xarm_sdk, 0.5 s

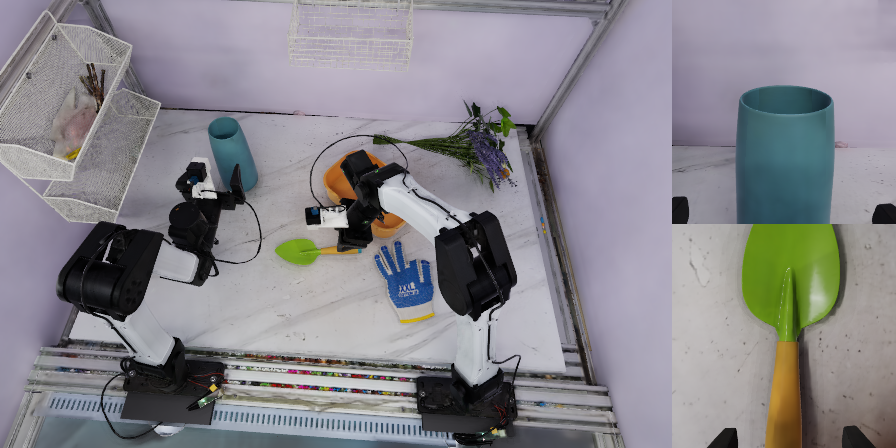R 320 -25 75, -6 39 -92, 99 16 0, 50. L 425 263 176, 100 -1 6, 0 -100 -1, 88. Camera -116 -36 915, 49 2 -87, 7 -100 1
right.set_servo_cartesian([320.3, -24.7, 75.4, -180.0, -23.5, 99.0])
right.set_gripper_position(483)
left.set_servo_cartesian([424.8, 263.0, 176.1, -7.1, -86.3, -173.2])
left.set_gripper_position(850)

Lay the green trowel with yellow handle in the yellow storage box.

right.set_servo_cartesian([316.4, -17.2, 71.3, -179.6, -23.9, 97.8])
right.set_gripper_position(492)
left.set_servo_cartesian([424.8, 263.0, 176.0, -7.4, -86.3, -172.9])
